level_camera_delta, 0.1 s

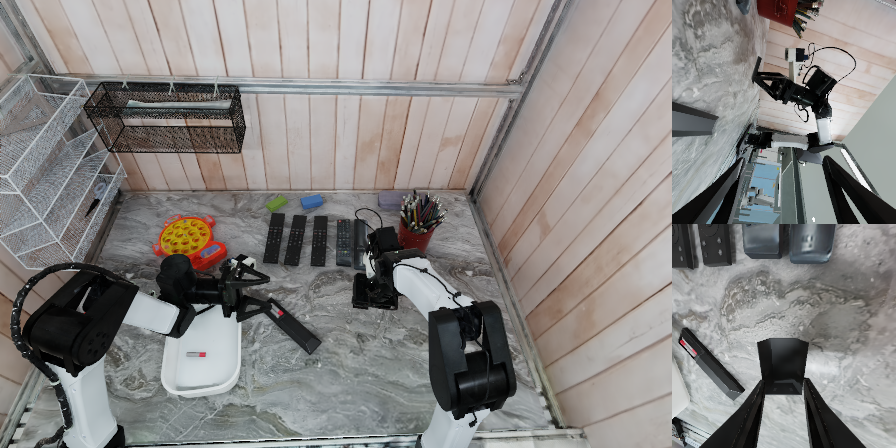R 92 817 439, -28 94 19, 96 28 3, 40. L -131 737 409, 100 0 -3, 1 -96 26, 81. Camera 879, 3 77 64, 100 -3 0

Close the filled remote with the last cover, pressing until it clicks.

R476475511526475513495 L500500500500500500501
